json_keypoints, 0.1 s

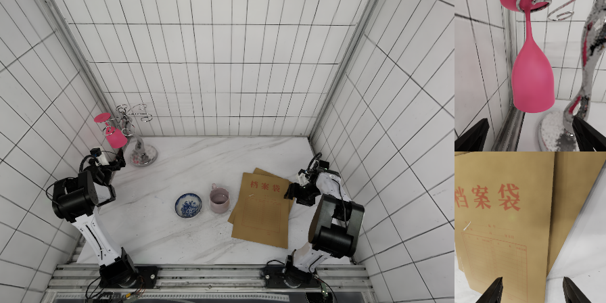R 288 -351 81, 18 31 -93, -18 -92 -34, 60. L 496 500 150, 99 12 4, 12 -99 3, 92. Camera -126 -59 899, 64 0 -77, 0 -100 0
{"right": {"points": [266.7, -388.2, 193.0, 295.3, -313.6, 94.8, 280.7, -387.4, 67.2]}, "left": {"points": [376.7, 485.8, 146.2, 502.4, 444.4, 151.9, 489.2, 555.8, 149.0]}}

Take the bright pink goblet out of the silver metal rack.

{"right": {"points": [266.7, -388.0, 193.0, 295.2, -313.5, 94.8, 280.6, -387.4, 67.2]}, "left": {"points": [378.4, 486.9, 146.9, 504.0, 446.2, 158.1, 489.8, 558.0, 157.4]}}
